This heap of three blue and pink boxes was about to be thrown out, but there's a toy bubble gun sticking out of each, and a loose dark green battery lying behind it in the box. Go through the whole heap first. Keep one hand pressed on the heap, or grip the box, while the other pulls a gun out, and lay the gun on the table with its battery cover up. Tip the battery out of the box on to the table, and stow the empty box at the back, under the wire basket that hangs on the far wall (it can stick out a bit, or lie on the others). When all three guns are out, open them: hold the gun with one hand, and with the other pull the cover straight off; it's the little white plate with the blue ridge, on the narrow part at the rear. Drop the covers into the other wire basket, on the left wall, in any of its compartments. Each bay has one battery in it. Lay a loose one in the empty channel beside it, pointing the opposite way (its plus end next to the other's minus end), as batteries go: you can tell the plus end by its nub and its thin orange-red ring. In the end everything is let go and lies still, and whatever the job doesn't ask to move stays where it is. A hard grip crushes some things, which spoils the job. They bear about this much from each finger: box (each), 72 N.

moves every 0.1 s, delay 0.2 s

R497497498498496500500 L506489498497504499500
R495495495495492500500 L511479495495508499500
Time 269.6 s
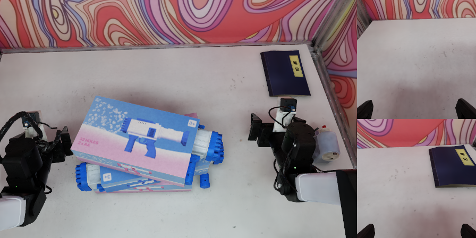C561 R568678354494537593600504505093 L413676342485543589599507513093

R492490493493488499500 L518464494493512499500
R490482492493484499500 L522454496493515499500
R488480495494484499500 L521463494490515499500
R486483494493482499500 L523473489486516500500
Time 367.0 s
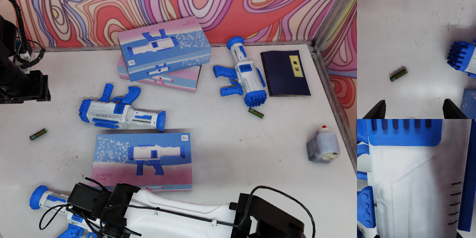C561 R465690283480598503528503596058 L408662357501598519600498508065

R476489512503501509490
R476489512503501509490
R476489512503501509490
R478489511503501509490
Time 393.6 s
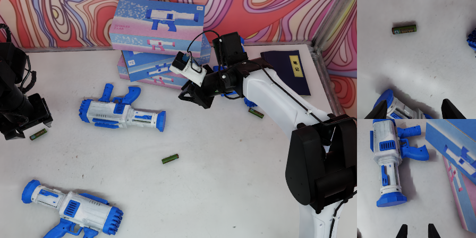C561 R505668365431570520532505594022 L411667335498600503586500551059

R480481477506501500500 L505497473496486498500
R481483475506502500500 L506499470496485497500
R479486469505502499500 L508501465494484496500
R483483478505502500500 L507499472496487496500
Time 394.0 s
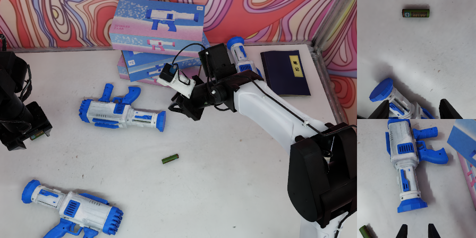C561 R498668355432571519531505595022 L412667329498600500579501562056

R481482478506501501540 L507499473496487496500
R481483476505502501540 L507500470495485496500
R479486470504502500540 L507502465494483495500
R483484477505502500532 L506500472495487496500
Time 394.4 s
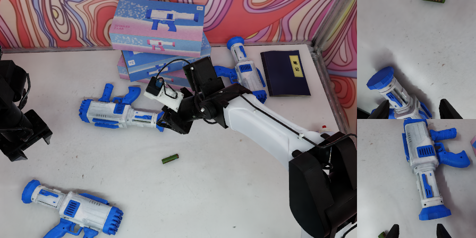C561 R491669346433572518531505595051 L413668322501600498570501571056

R482483476505501501523 L507500471495487496500
R483485476505502501508 L507501469495485495500
R480486471505502500500 L507503464494483494500
R484485478505502501500 L505501471496486495500
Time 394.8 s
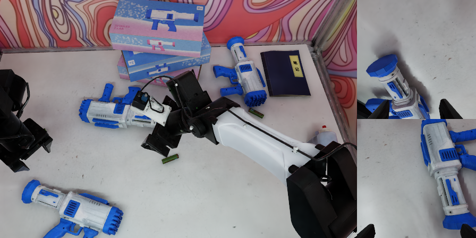C561 R484670337434574516530506595092 L415669316504600495562501579056

R482484477505502501500 L505501473496486495500
R482485477505503501500 L505502472495486495500
R479486472505503501500 L506503468494484495500
R484485478505502502500 L505502474495487496500
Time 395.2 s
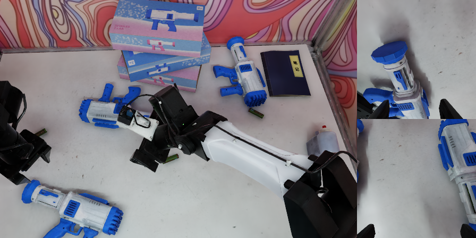C561 R477671328436575515529505596092 L417670309509599494551501586056

R483485477505502502500 L505507477496488496500
R483484477505503502500 L505513478496489496500
R479485473504503502500 L504519476496489495500
R484484478504502502500 L504513482497491496500
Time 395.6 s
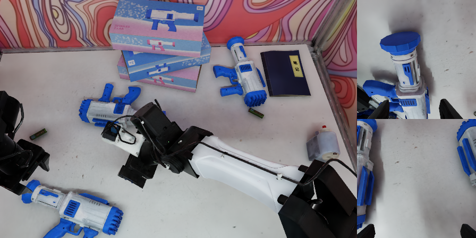C561 R470672319437576514528505596092 L417672303512599493541502591056

R483485478504502503500 L503512488498494497500
R482485478504503502500 L503512493499496498500
R478486474504503502500 L503516491498497498500
R481486479504502503500 L502512491498497498500
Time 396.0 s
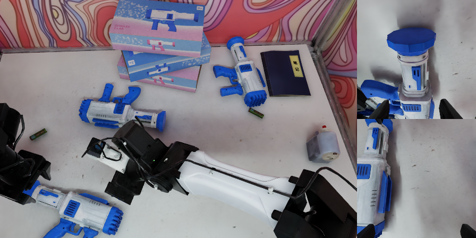C561 R464672309438577514527505596092 L418676299514599492535502594056

R479486480504502503500 L502507492498497498500
R477487481504503503500 L502504492498498498500
R474488480504503503500 L502503491497498498500
R479492483503502502500 L502503489496498498500
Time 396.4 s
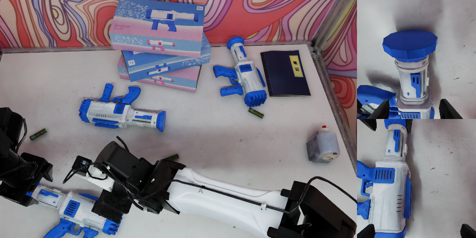C561 R458672300439578513526505596092 L418679299515599494535501594056

R483499488503502502500 L502502489496498498500
R486503495503503502500 L502501490497498498500
R486504498504504502500 L501500492497499499500
R485502498504503503500 L501499494
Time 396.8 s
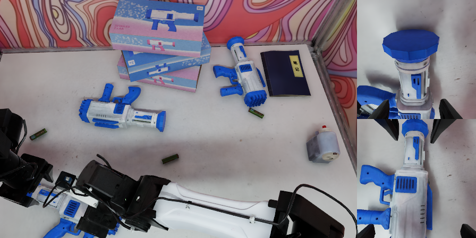C561 R452673292439578512525505597092 L418680299516599493534501594056

R486495498504502504500 L501498497
R488493502504502505500 L500499498
R489492506504502505500
R490495507504501505500
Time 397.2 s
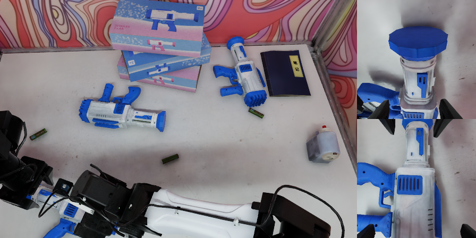C561 R450678290441579513527504596092 L419680297517598491533503594056

R491497506504501504500
R491497505504501504500
R492497505504501504500
R493495505504501504500
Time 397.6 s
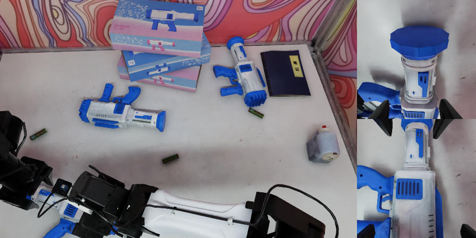C561 R448680290440579514527504596092 L419680297517598491533503594056

R494493504504501504500
R495492504504501503500
R496492503503501503500
R497493503503501503500
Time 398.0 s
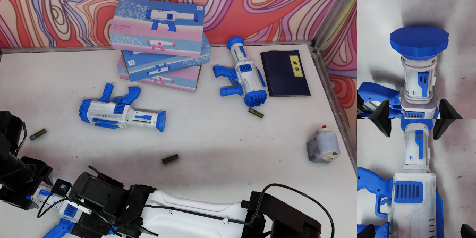C561 R447681291439578514527504596092 L419680297517598491533503594056

R496493503503501503500
R497493503503501502500
R498495501
R499496500
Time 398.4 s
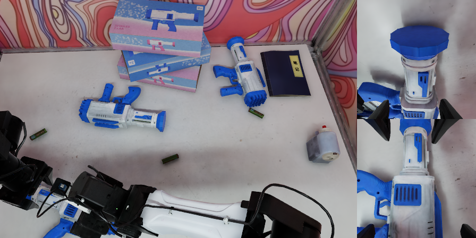C561 R447680291438577515528504596092 L419680297517598491533503594056

R500496500
R500497500
R500497500
R500497500
